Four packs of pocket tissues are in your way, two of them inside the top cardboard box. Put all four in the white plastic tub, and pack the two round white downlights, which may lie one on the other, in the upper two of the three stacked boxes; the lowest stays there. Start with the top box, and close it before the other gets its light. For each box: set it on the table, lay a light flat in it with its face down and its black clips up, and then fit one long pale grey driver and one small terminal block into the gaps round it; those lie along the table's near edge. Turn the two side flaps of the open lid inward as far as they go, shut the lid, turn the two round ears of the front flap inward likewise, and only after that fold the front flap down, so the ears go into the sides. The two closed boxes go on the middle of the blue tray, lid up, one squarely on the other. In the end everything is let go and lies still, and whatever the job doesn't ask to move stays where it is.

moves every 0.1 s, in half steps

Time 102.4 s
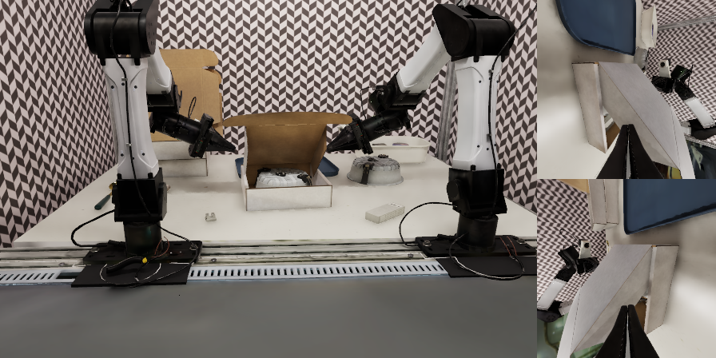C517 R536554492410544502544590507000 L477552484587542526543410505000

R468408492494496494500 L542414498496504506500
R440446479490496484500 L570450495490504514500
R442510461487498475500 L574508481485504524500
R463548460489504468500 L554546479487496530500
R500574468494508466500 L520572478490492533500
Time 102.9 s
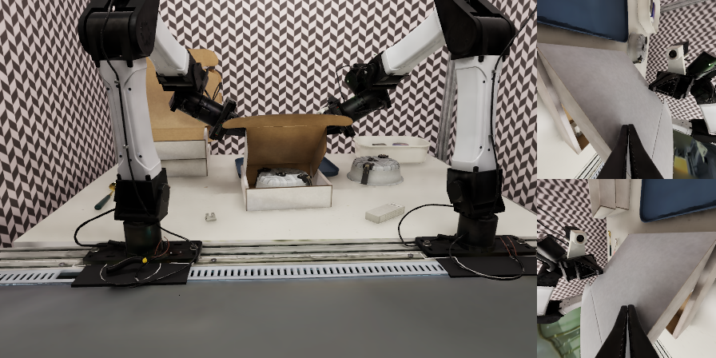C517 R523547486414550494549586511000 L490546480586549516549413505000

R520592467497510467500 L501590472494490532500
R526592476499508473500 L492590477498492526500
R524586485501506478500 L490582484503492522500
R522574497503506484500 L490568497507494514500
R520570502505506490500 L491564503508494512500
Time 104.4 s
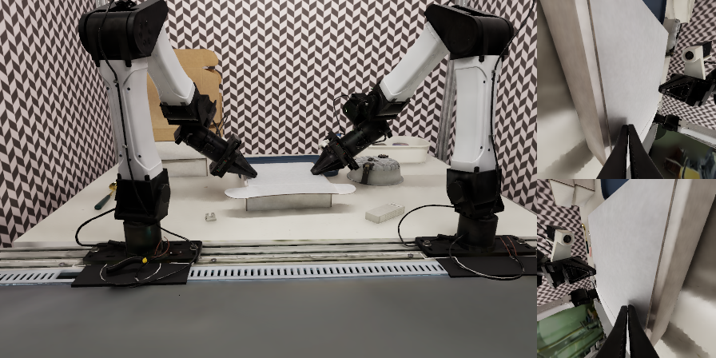C517 R526567477421561495561579511000 L490567472578561516560420508000

R557420469490500482500 L463414460493500515500
R571424456490496484500 L452426441491506516500
R596472430482490479500 L433478407481510519500
R609508413476486474500 L426514386473514520500
R591536415478488478500 L442540395476514517500
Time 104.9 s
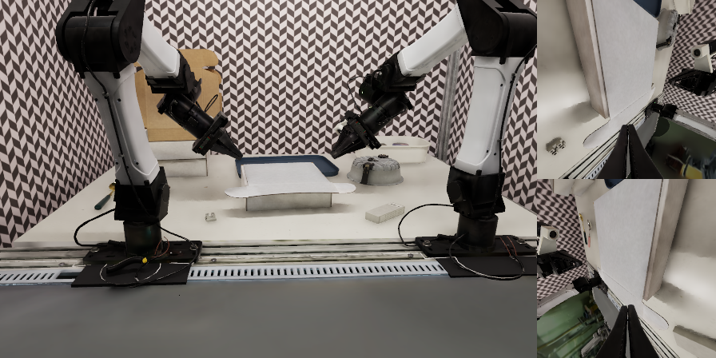C517 R537556469427567490566574511000 L481555461574566510566425508000

R571550424483488483500 L459554408483514512500
R547550441488492489500 L477554434488510508500
R532538465493496492500 L485542458494506506500
R523520486 L490522484
R518508496 L492512494
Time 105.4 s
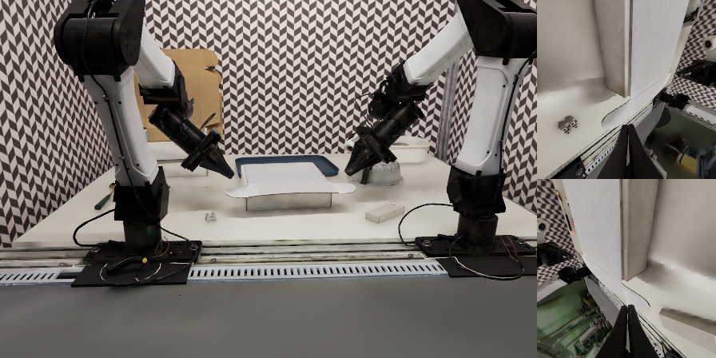C517 R543564460431570482570571510000 L478562451573569501568428510000

R515502499 L491506499
R515502499 L491506499
R516502498 L491506499
R514502497 L491506499
R509502497 L494506500
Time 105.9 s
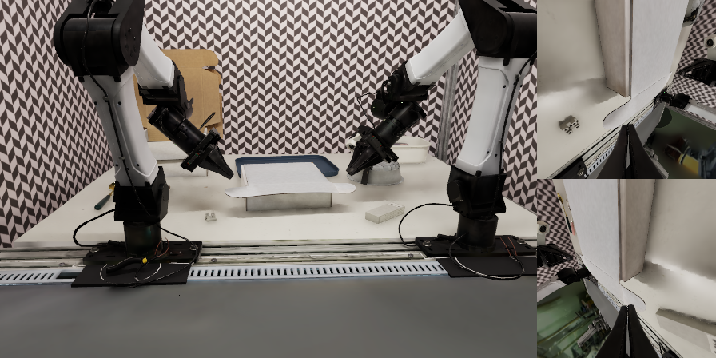C517 R544564461431571484570571511000 L478563451572569501569428510000

R504502494 L496506499
R502502495 L496504499
R503500497
hold
hold
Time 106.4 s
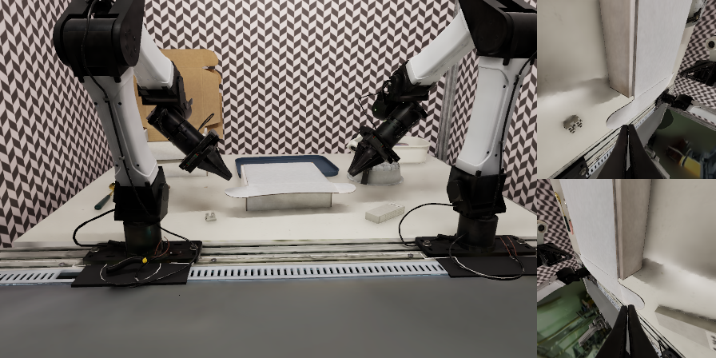C517 R545564460432571483570570510000 L477563451571570502570429510000

hold
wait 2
R496510501 L499518504
R494520500 L497536510500498500500
R491530499501498502500 L500550511
R487536500 L507552513
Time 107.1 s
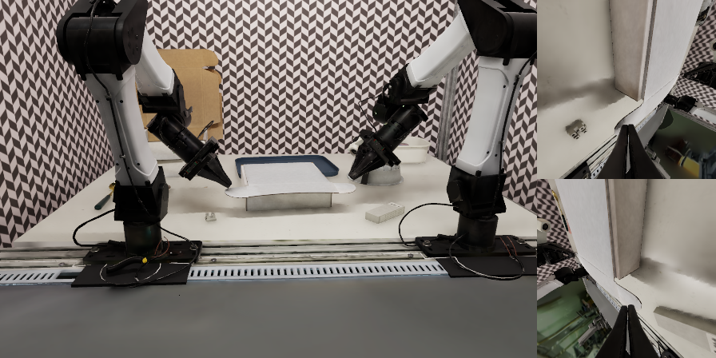C517 R545566459432571483571570510000 L477568451571570501570429511000

R484542503 L513544512
R479548501 L519534510
R476546498 L524526507
R471542495 L529520503
R466532493 L530516502
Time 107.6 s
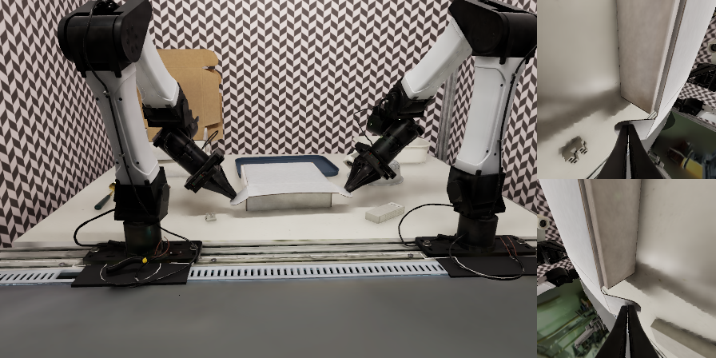C517 R543573457432571482570570511000 L480575450571570502570429510000

R463526490 L530510502
R461516490 L533502503
R459508493 L535498503
R463502496 L533494503
R466498499 L529494505
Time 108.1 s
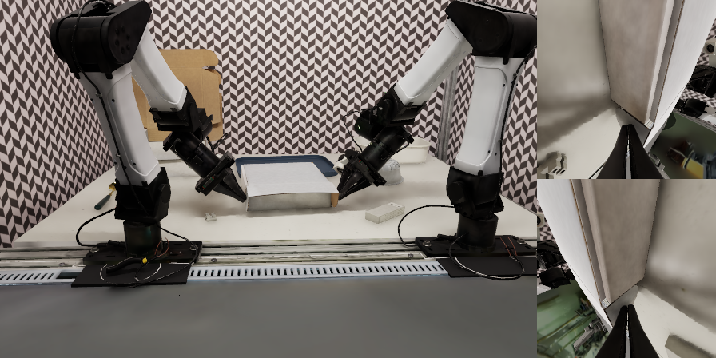C517 R537576454433571481571570510000 L485575449570571502571430510000

R475496502 L519496506499494498500
R480496503 L515496507
R482494502500500506500 L517494505502500493500
R481494500503498508500 L516492503502502493500
R481492500503498508500 L516492503502502493500
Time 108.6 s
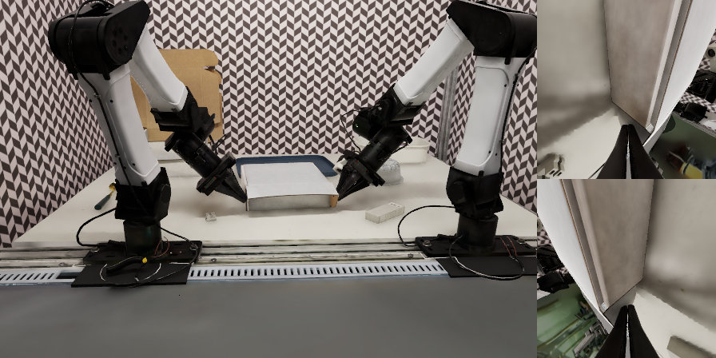C517 R536577454434573482573568508000 L485576450569572503571431512000

R481492500503496508500 L516492503502502495500
R481492500503496508500 L516492503502502493500
R483492500501496508500 L516490503504504492500
R483490500501496508500 L516490503504504492500
R483490500501496510500 L516490503504504492500
R506492504503496509500 L492492501504504492500
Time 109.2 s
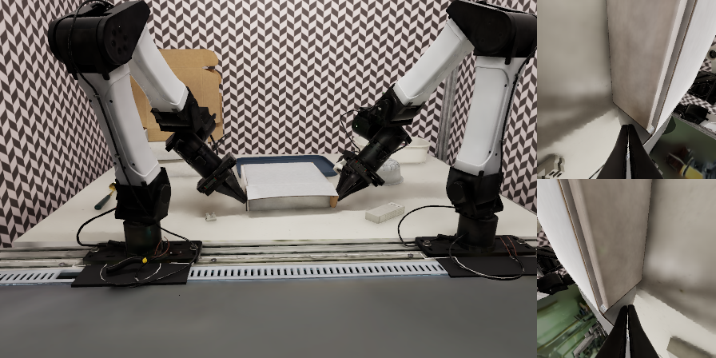C517 R536577455434574483573567508000 L485576450568573504572432513000

R526494508503498509500 L470494498506502492500
R534468505517512511500 L461468492519488493500
R537444498529528511500 L462448482529474498500
R521418488544540510500 L482420472539462503500
R508406499549552508500 L491414480541448509500
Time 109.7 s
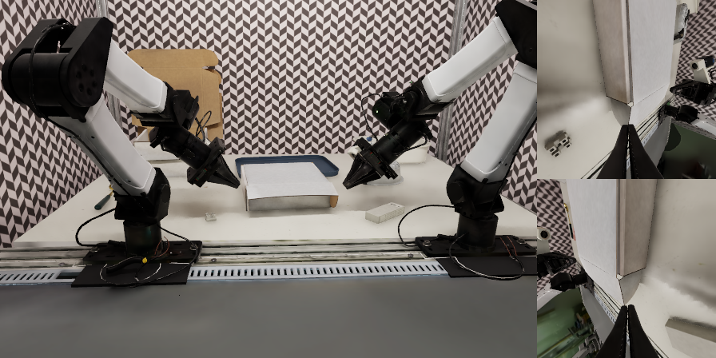C517 R541566452427568504568572515000 L482564448571565528567426501000

R473438503535548503500 L520448491522452509500
R449472512519544500500 L537486508505452509500
R441516519505536496500 L538530531493456511500
R446538527501532496500 L541536545498460507500
R468548535504530499500 L521542548505464502500
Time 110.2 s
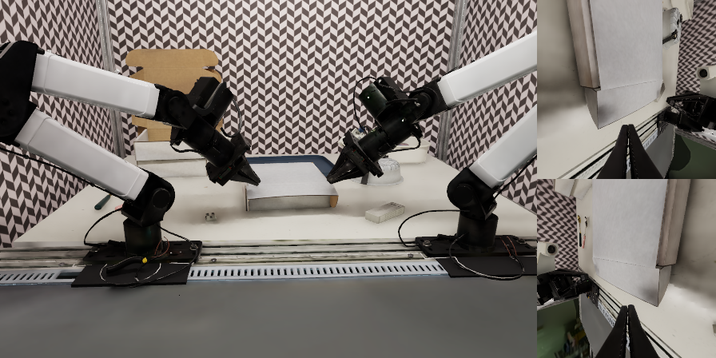C517 R530565446429568517570570514000 L493565444563568537571430506000

R482550534507524502500 L510544541509472497500
R491548535510520505500 L502544535511478494500
R493548534510516505500 L501542534511484494500
R491540541511512507500 L501536540511488496500
R487532549513510506500 L501534544511490496500
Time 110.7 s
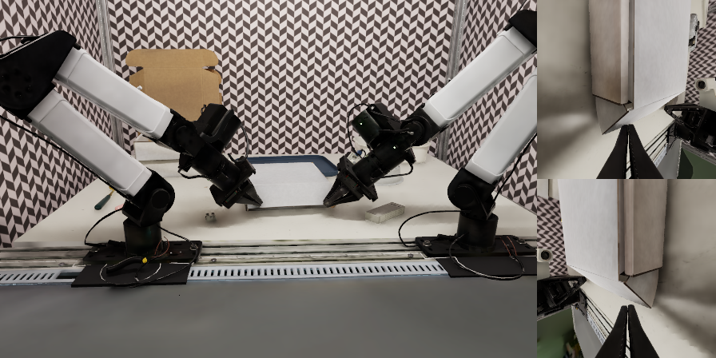C517 R529578448432570520572568508000 L493577446560569542571431511000

R484514558513508508500 L500516553511492496500
R486502564513506508500 L499500558513494493500
R487490560513504508500 L500488555513498493500
R485484554513502506500 L502482548513502495500
R483480542513500506500 L504482535511502496500
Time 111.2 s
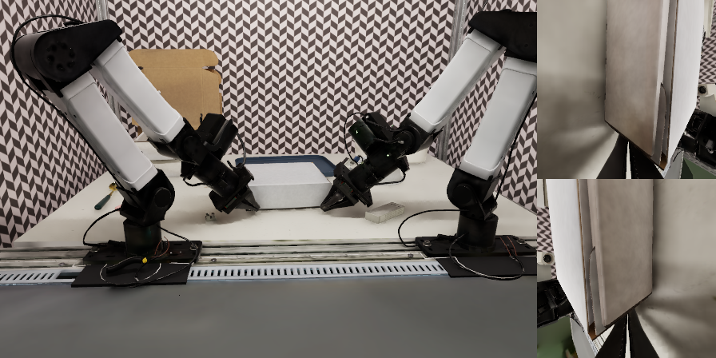C517 R529582454432569523572569507000 L492582452559568543571431514000

R485480535511500507500 L505482528512502498500
R490484527510500505500 L507478525512500498500
R494486525508502504500 L505478526512498498500
R493488524507502502500 L503480527510496499500
R495488523507504502500 L503480527510496499500
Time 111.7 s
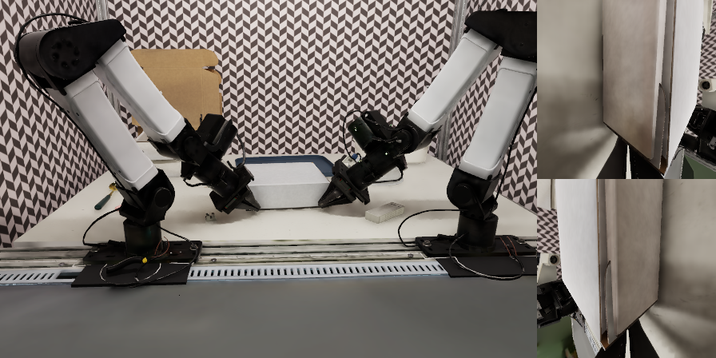C517 R528581456430568524571570509000 L492582453560568543571430512000

R495490521507502502500 L502480525509496497500
R498494513 L503482520508496497500
R500498511 L503486514506498498500
R501498504 L501492508
R501500502 L499496504
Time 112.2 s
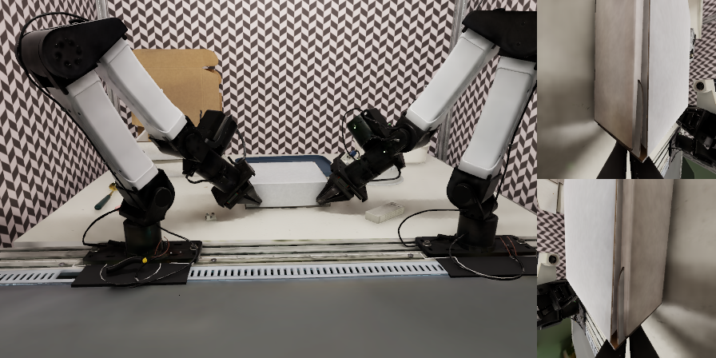C517 R527580458430566526570571511000 L493579455560565545570429510000

hold
hold
hold
R512482481 L497490480
R521464463 L498476458
R554438462499502498540 L480456437498498501540
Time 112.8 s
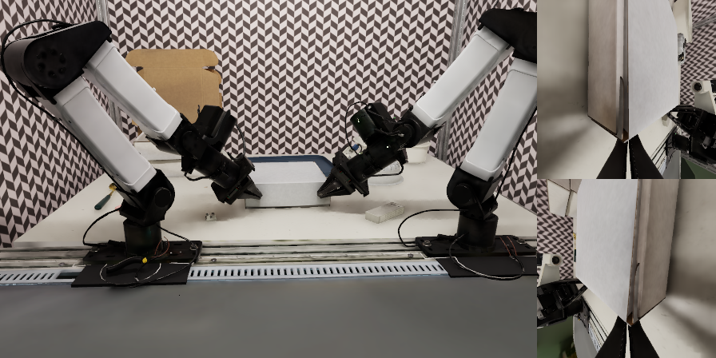C517 R528573457427562529568572514006 L494573454562561549567426506006

R586436461494502496540 L458456422491498505540
R602460481486502490534 L421468437483496512534
R594476497483496487509 L398488451477498519510
R548504534480490490505 L406520484472502523505
R507522561480486497500 L431540503471512519500
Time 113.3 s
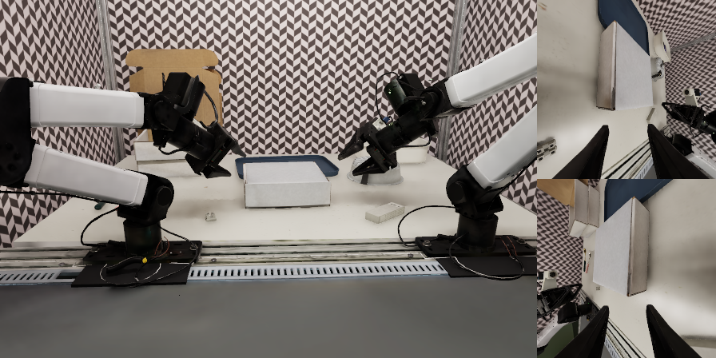C517 R543561465431563536569572508047 L479557455557556560565425509047

R474532590484486503500 L473550537473526507500
R461520613494488513500 L497544571482532496500
R450506606506492517500 L516528594493534487500
R444504594512492517500 L526506610509532482500
R451508553509492514500 L539496594517526483500
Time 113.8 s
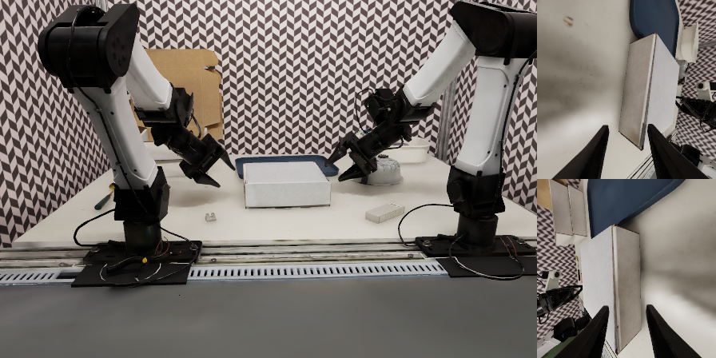C517 R539570484430565529569572503047 L473569470557568546569430519047

R462510530506494511500 L548500576518520485500
R472498510503494509500 L547508543511516488500
R477492502503494508500 L541510522505512490500
R482490498500496506500 L533502503501510491500
R485494493498496505500 L525498493499508492500
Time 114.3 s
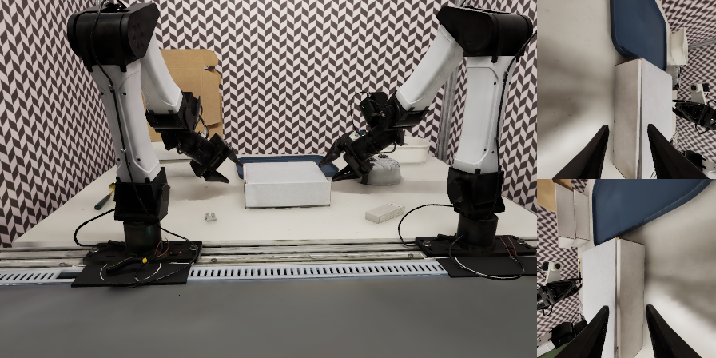C517 R535571489428562531567574507047 L477570483561562549567426509047

R486498490495496504500 L519502487495508493500
R488498489495496504500 L517506483493508492500
R490498491495496504500 L519508481491508493500
R494500494 L519508481491508493500
R496502495 L517508481492506494500
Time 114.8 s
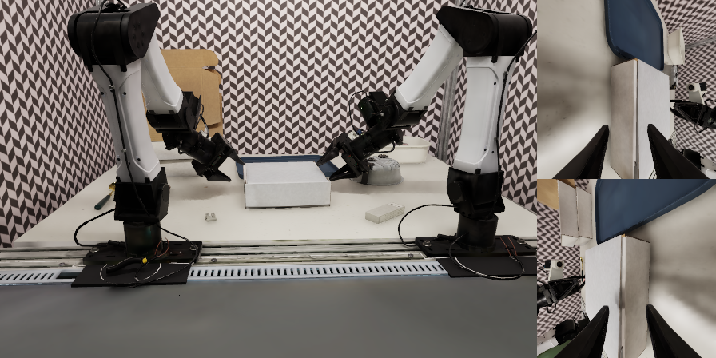C517 R534571488427561529566575507047 L478569483563560549566425507047

R499504496 L511508483492504496500
R501504497 L506508487493502498500
L501508491493502498500
L499508492
L497508492
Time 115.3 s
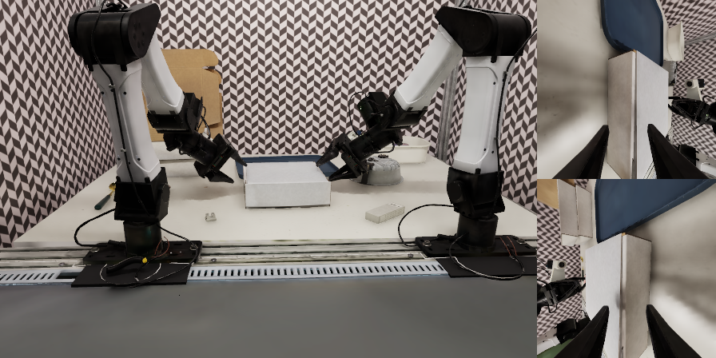C517 R534571488426561528565575507047 L479570482566560546564424508047

L497504497
hold
hold
hold
hold
R482498498502504499500 L515502505
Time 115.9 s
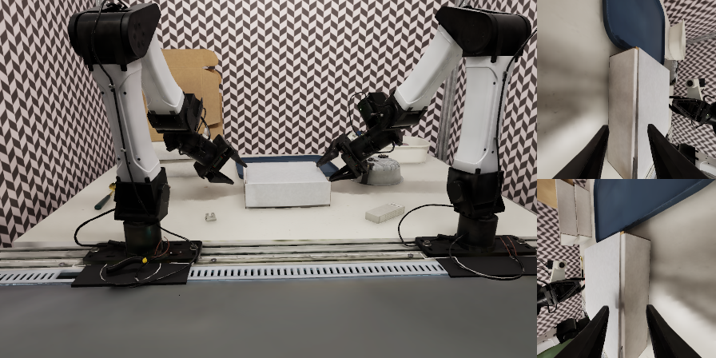C517 R534571488426562528565575507047 L480570481566561544564424509047

R463498496502508499500 L529504509503504501500
R456498496502510499500 L539504516
R461496505503512501500 L543498525504502501500
R481496513503512501500 L533490533509500501500
R487494511503508503500 L526486533510498499500
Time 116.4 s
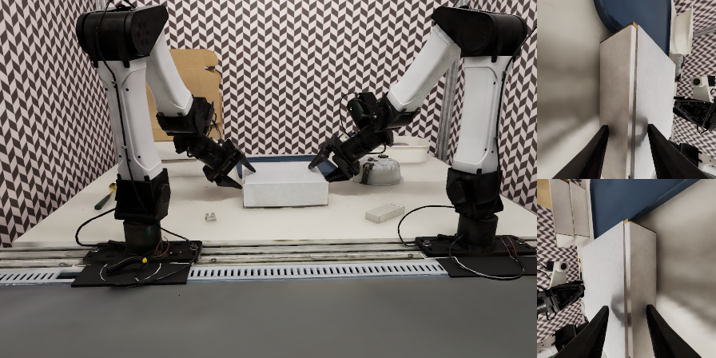C517 R529572486429564530567574502047 L485574481566563540566425509047

R479478501508496510500 L524484526510500499500
R474464492510486518500 L522484520509502497500
R456450484512476523500 L523472511511510490500
R442438474512470530500 L527462505514516485500
R442438474512470530500 L540452499516522480500
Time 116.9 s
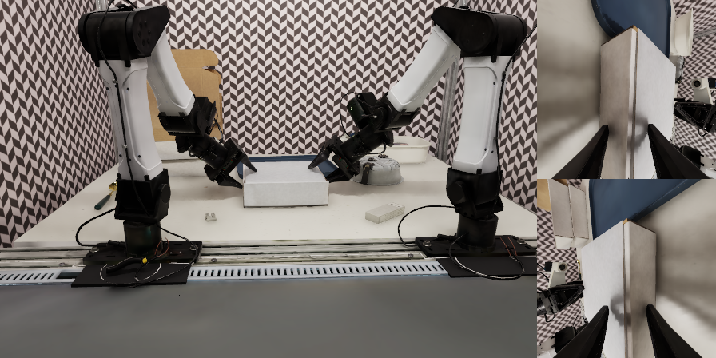C517 R529572486429564530567574502047 L485574482565564541567426509048

R443440476512472530500 L555442493516530473500
R446440479514472527500 L557442493516530473500
R446440479514472527500 L555442493516528473500
R446440479514472527500 L555442493514528474500
R446440479514474527500 L555442493514528474500
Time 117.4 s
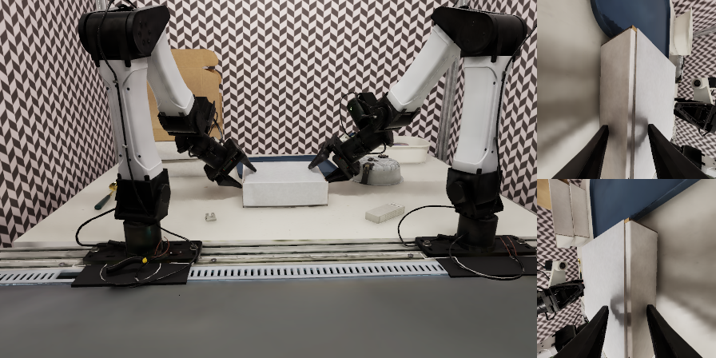C517 R529572486429564530567574503048 L485574482565563541567426508048

R446440479512474528500 L555444493514528474500
R446440479512474528500 L555442493514526474500
R446440479512474528500 L555444493514526474500
R446440479512474528500 L555444493514526474500
R445446475512472528500 L555448487514524474500
R444452469512470528500 L553452481516522473500
R443448471514470529500 L554448483516524473500
R441444472515470531500 L554444485518524473500
R441418472515468531500 L554420485516524473500
R441394472515468531500 L554396485518526473500
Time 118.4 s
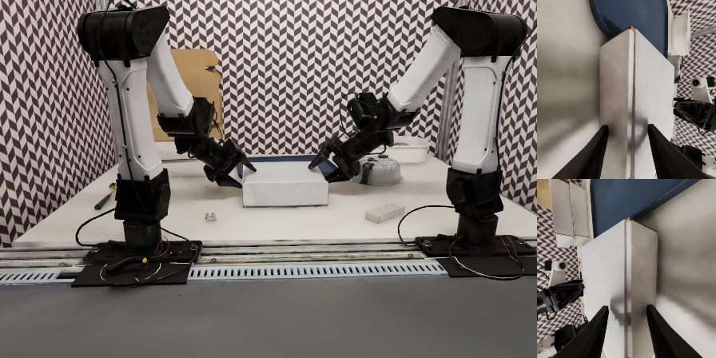C517 R529572486429564529567574503048 L485573482566562542566426507048

R440368474518468532500 L557372486518526473500
R441344478520470533500 L556352491520526472500
R442352480519472531500 L557362495520526472500
R441368476518472532500 L558380490518526473500
R439396472515470531500 L557406486514526474500
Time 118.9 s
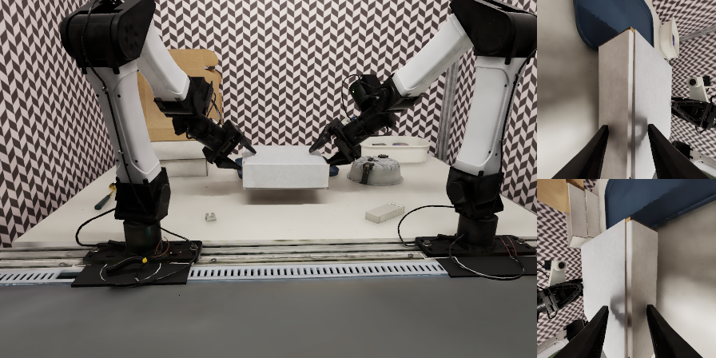C517 R529562486428562530566575505048 L485562482566561544566425505048

R439410472515470531500 L556420485514526474500
R439416472515470531500 L556426485514526474500
R439414472515472531500 L557426486516526473500
R440414474517472530500 L555424489516526473500
R440414474517472530500 L555424489516526473500
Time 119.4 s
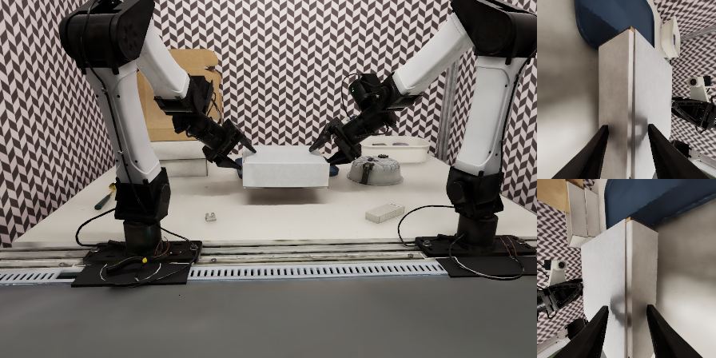C517 R529561486428563529566575504048 L485561482566562543566425506048

R440414474517472530500 L555424489518526473500
R441414476517472530500 L556424491518526473500
R441414476518472532500 L556422491518526473500
R441414476518472532500 L556424491518526473500
R439394496517470530500 L557402512518524473500
R438372515517470530500 L557382531518524473500
R437370545517468530500 L562376561519524474500
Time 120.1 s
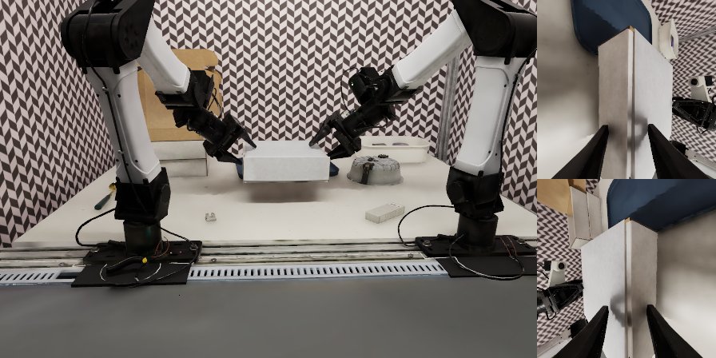C517 R529556490428563530567574505048 L485557486566561544566425506048

R435386561515464531500 L563388577519522474500
R434422559508460529500 L566418581515524476500
R433444551504458528500 L569436577513524476500
R433450545504458528500 L571438583515524476500
R431450545504458528500 L573432587517524475500
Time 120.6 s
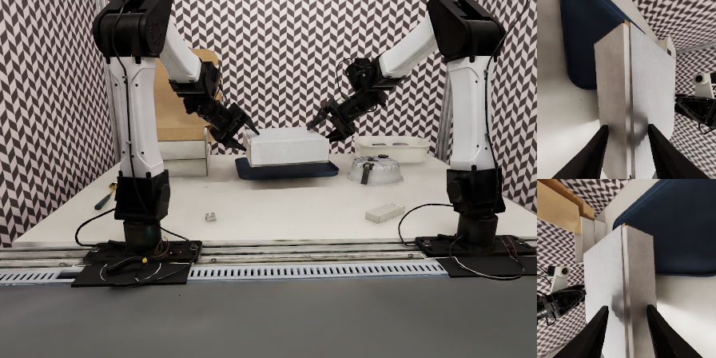C517 R530552513429563531567574506048 L487554504565562544566425509048

R429446546504458528500 L575426592520522474500
R427448545504458528500 L577426592521522476500
R425452539502458529500 L579428591521522476500
R421458536497458529500 L580432591519522476500
R418468527495458529500 L578440585519522476500
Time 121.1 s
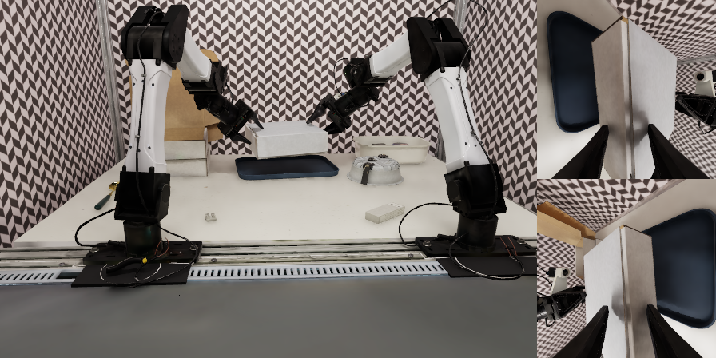C517 R531551537428562532567573511048 L489554525564562546566425509048

R415478517493458528500 L578448579517522477500
R411496493491458529500 L576464560517522477500
R408508479490460527500 L575474546517524477500
R405506459490462527500 L573474527517524477500
R405496453493462528500 L572464524522524478500
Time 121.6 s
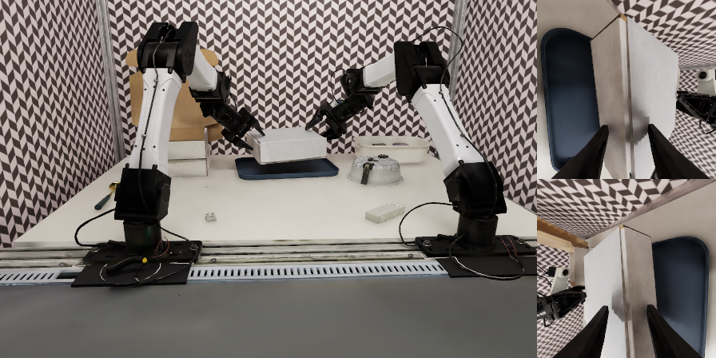C517 R532559548428563529568573511048 L490563536563564544566426513048

R407474446495464529500 L572442517526524476500
R406456444498464530500 L573426515527524476500
R406448444498464530500 L573416515529524475500
R406448442498464530500 L573416515529524475500
R407452441498464530500 L572418513529524475500
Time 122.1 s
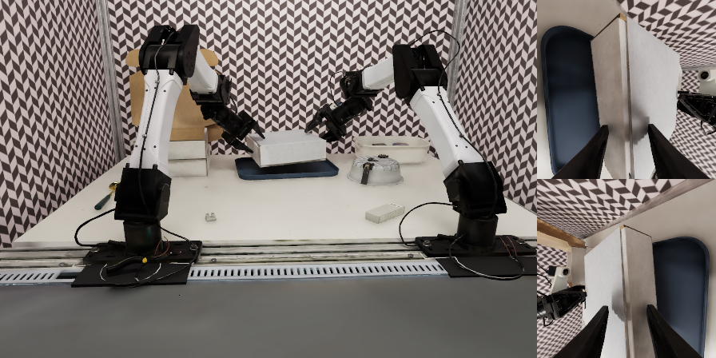C517 R532560549428563528568573511048 L490564536563564544566426513048

R407456439496464531500 L574422510527524476500
R406458438496464531500 L574424510527524476500
R407458439496466531500 L574424510527524476500
R407466435496466531500 L569430520527524476500
R407474433496466531500 L566438532527524476500
R408482431496466531500 L566444532527524476500
R408480431493466530500 L568444525527524476500
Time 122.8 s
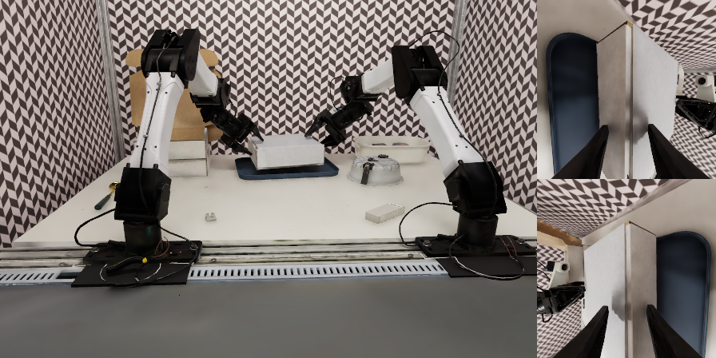C517 R532564548427563527568573511048 L489566539563564544566426514048

R408464437498466530500 L571432515529526475500
R406450444500466532500 L574422512529526475500
R406450444500468530500 L574422510529526475500
R408450443500468530500 L575422508527526476500
R408450443500468530500 L575422508527526476500
R408450443500468530500 L577424507527526476500
R408450443500468530500 L577424507527526476500
R408450443500468530500 L577424507527526476500
R412462442500468530500 L579434506527526476500
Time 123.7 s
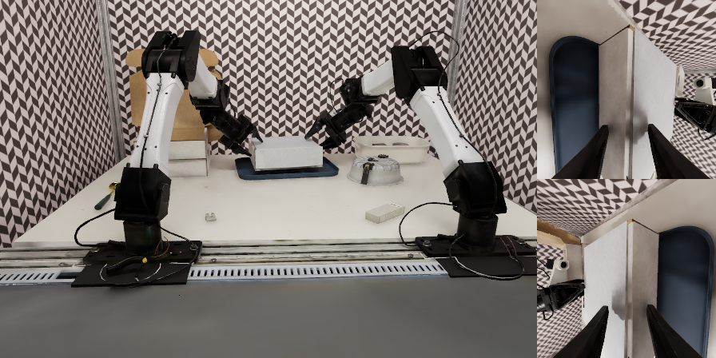C517 R531565547427563526567573511048 L489567540563564545566426514048

R414474443500468530500 L583444507527526476500
R416488441500468530500 L584460504527526476500
R414494443500468530500 L585474500526528476500
R411490446502468531500 L583482494523528475500
R411484451504468530500 L583486490519528476500
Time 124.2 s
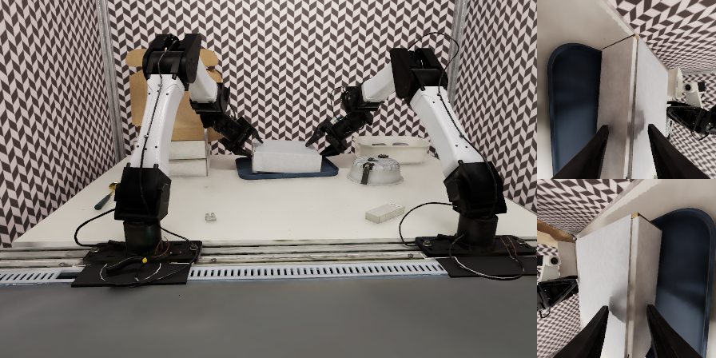C517 R532571546427563525567574509048 L489569543563561548565425510048

R411478451506468530500 L582482486517528477500
R410476449504468528500 L582482480514528478500
R411476446501468527500 L582482475510528480500
R411474444498468526500 L584482473508528480500
R411476444498468526500 L584482473506528481500
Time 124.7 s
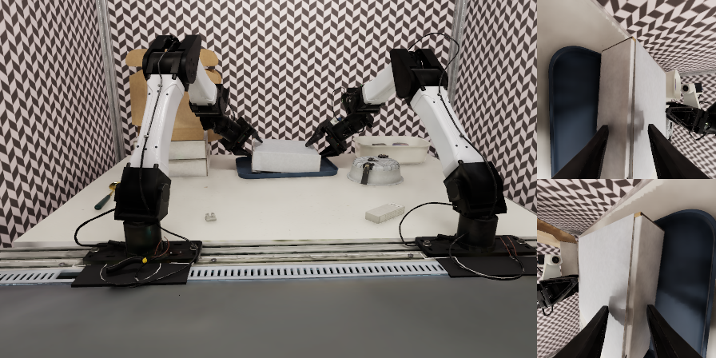C517 R532571547426561526566575511048 L488569544563558551565424507048

R411476444498468526500 L584482473506528481500
R411476444498468526500 L584482473506528481500
R411474444498468526500 L584482473506528481500
R411454453503468527500 L584456468510530480500
R412432461508468529500 L585430464516530480500
R412436461507468527500 L583428465518528479500
R411442463505470528500 L583424465521528480500
R411446463505470528500 L582422469522528479500
R413452463503470527500 L581416476524528479500
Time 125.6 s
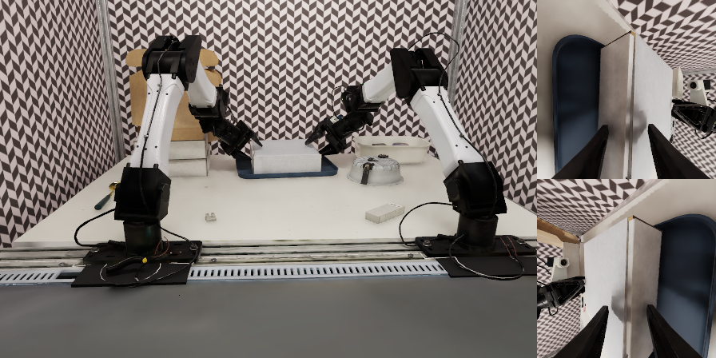C517 R532570547425561526565575512048 L488571542563560550565424508048

R414458460503470527500 L580432480522528479500
R415462458502470525500 L579450483520528478500
R416470453502470525500 L581452484520528478500
R416476453500470525500 L581456484520528478500
R418486453500472523500 L581464482518528479500
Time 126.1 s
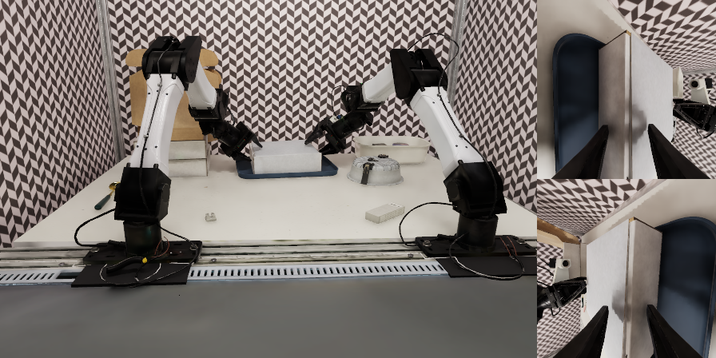C517 R532570548425561527565575512048 L488572542563559550565424508048

R419496450497472522500 L580472480514526480500
R421500449495472521500 L577476479512526481500
R422500447492474520500 L577478477509526482500
R422496447495474521500 L577478477509526482500
R421490449495474521500 L577478477507526483500
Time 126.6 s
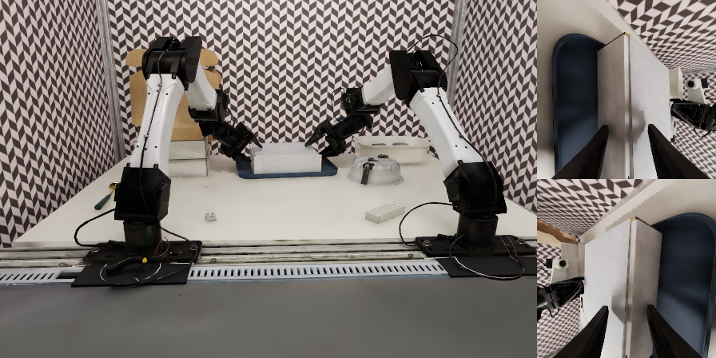C517 R532572548425561526565575512048 L488572542563558551564424507048

R420490447495474521500 L577478477509526482500
R420490447495474521500 L577478477507526483500
R422490447495474521500 L577478477509526482500
R422490447495474521500 L577478477509526482500
R422490447495474521500 L577478477509526482500
R420490447494474519500 L577478477507526483500
R444494462495482515500 L554484483502518489500
R469496479494492508500 L530490489495512493500
R488500489492500503500 L513494495492506496500
R504502501493506498500 L496500499488502502500
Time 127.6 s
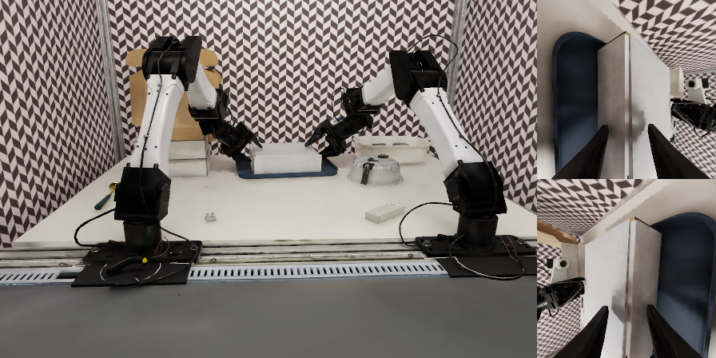C517 R532572548425561526565575511048 L488572541563560549565424508048

R524488502495506498500 L477486495492502501500
R543474502495504498500 L459476491
R546438486497504497500 L459440478498502501500
R546402473498506494500 L454398472501500504500
R552398437497520478506 L431366473507498519487
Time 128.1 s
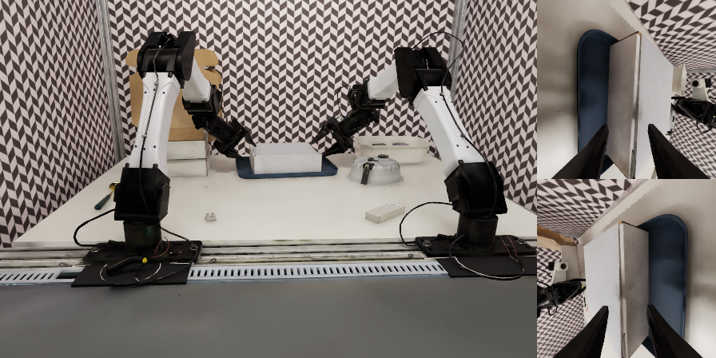C517 R538567546427564525567574505049 L483568538563564544566426513045

R557400410496532459506 L408354479510498535487
R573430388491548439500 L371374488510496552493
R580464383488558428500 L340408484504492566500
R589496380480568420500 L322446471497490571500
R604512379477574415500 L318466460494490572500
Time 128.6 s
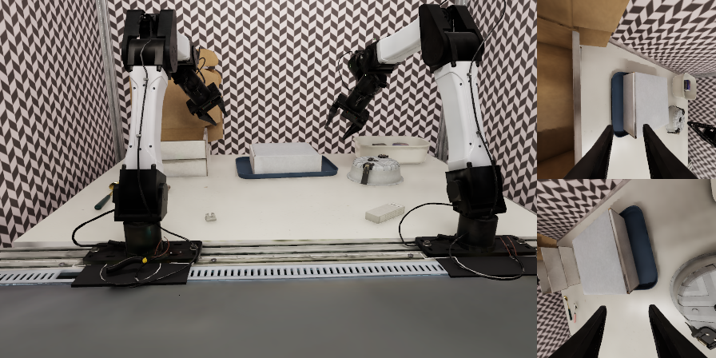C517 R547553525461585536586547483053 L459545539542575551584446510036

R611512383479574416500 L317480454497492569500
R618504382482574417500 L315480455502494565500
R609518400486564429500 L313478457505496562500
R599532419490554440500 L315480461508496559500
R578540445496538457500 L326486463507498555500
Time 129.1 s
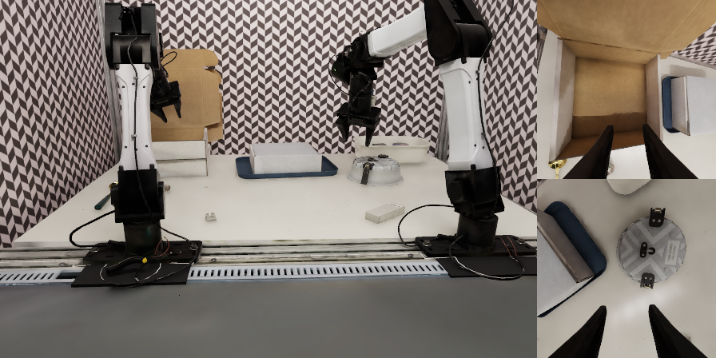C517 R560558507509595530587508451053 L424544532512584553596477514036

R558534467498526471500 L338492466506498553500
R539512484504516482500 L371502488509500544500
R526496495506510487500 L400512505511500537500
R520494497507506489500 L438512517509502526500
R520494495505506490500 L462512524509500520500
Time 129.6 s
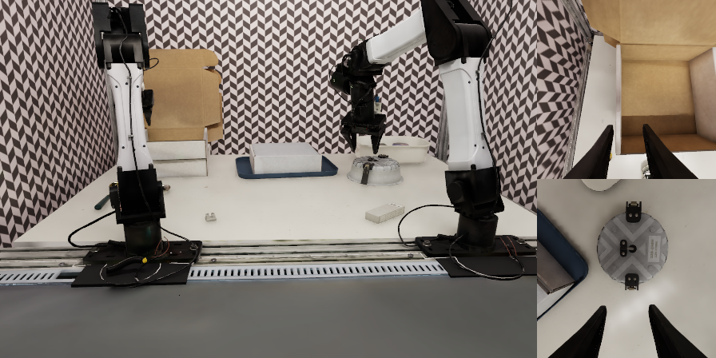C517 R564561505517594528584501445053 L405547530497584555599495513036

R519494493505504490500 L475508519507498514500
R519494493503504490500 L479514512503496509500
R514494493504504492500 L481514507500496506500
R509490497505502496500 L482514504500496506500
R505492496 L484514503498496505500
